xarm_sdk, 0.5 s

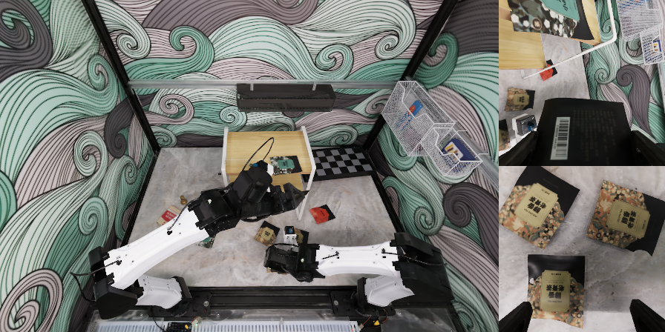R 137 -63 51, 45 4 -89, 4 -100 -3, 93. L 203 -38 344, 40 -76 -50, -17 -61 78, 87. Camera -131 74 890, 64 0 -76, 0 -100 0
right.set_servo_cartesian([137.5, -63.4, 51.3, -178.3, -26.7, 1.6])
right.set_gripper_position(848)
left.set_servo_cartesian([202.5, -37.9, 343.6, 123.0, -22.1, 14.1])
left.set_gripper_position(792)

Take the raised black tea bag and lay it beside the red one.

right.set_servo_cartesian([142.3, -88.5, 83.7, -157.4, -49.3, -6.9])
right.set_gripper_position(850)
left.set_servo_cartesian([178.7, -47.5, 294.5, 110.7, 1.2, 10.4])
left.set_gripper_position(753)
